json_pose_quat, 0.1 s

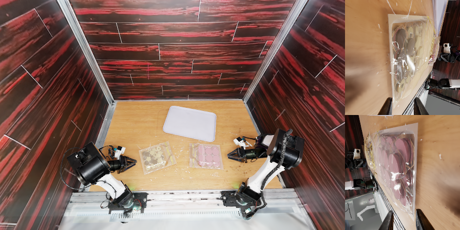R 217 -291 50, 9 88 -47, -6 -47 -88, 24. L 187 293 50, 29 -83 -48, 17 -45 88, 23. Camera -120 70 885, 62 -1 -78, -2 -100 0
{"right": {"position": [0.217, -0.291, 0.050], "rotation": [0.514, -0.856, 0.049, -0.024], "gripper": 0.024}, "left": {"position": [0.187, 0.293, 0.050], "rotation": [0.505, 0.846, 0.148, 0.082], "gripper": 0.023}}

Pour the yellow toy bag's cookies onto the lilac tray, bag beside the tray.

{"left": {"position": [0.192, 0.288, 0.035], "rotation": [0.505, 0.846, 0.150, 0.083], "gripper": 0.024}}
